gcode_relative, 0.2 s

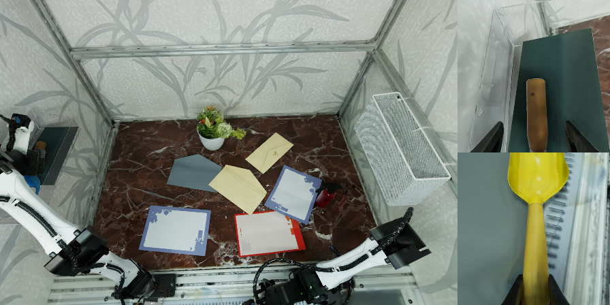R -73 -56 16, -16 64 -76, 97 24 0, 25. L 294 558 384, 67 24 -71, 0 -95 -32, 62. Camera -110 21 968, 55 -2 -83, -4 -100 -1

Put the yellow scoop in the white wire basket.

T1 G91 G1 X0.0 Y0.1 Z3.1 A0.0 B0.0 C0.0 S0.0
T2 G91 G1 X-4.6 Y-1.7 Z15.4 A3.9 B-1.3 C-1.5 S62.4
